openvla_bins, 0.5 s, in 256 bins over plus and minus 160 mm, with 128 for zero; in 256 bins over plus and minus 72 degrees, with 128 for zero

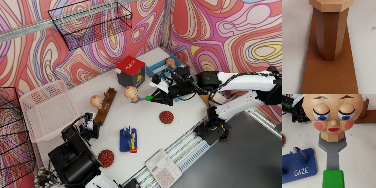R 57 20 685, -81 28 51, 16 -73 67, 20. L -258 165 838, 22 -44 87, 97 18 -15, 36. Camera 805, -1 -58 -81

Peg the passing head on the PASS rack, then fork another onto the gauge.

108 195 119 138 101 125 0 128 128 128 128 128 128 0
